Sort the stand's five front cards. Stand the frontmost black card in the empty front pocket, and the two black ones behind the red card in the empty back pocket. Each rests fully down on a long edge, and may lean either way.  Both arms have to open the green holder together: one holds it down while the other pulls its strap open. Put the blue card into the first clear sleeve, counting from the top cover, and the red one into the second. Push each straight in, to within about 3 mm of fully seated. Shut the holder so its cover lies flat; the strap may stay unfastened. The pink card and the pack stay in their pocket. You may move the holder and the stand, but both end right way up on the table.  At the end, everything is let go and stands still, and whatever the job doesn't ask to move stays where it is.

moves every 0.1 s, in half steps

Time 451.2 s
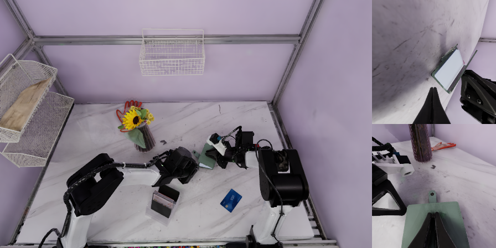C551 R519707375421548539545502589005 L509715360557570543550429549000

R498506500511500522500
R499512494508500529500
R498518492507498531500
R496516493507498533500
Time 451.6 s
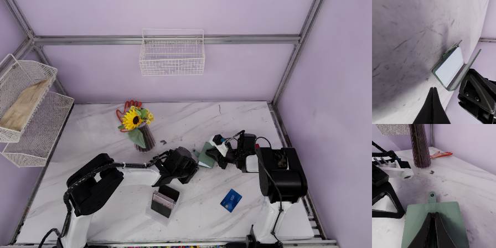C551 R519707375417537543546502589005 L509715360557570543550429549000

R494510493510496535500
R494506493512496534500
R496504493513496534500
R496500491513498532500
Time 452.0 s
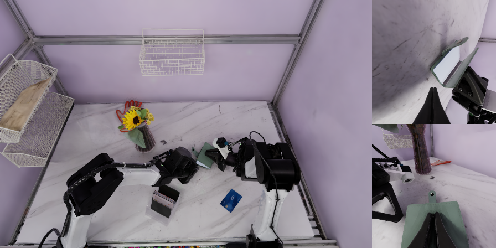C551 R518708376413522544546504589005 L509715360557570543550429549000

R498498490511498524500
R499494488507498515500
R502494489506498509500
R503504487
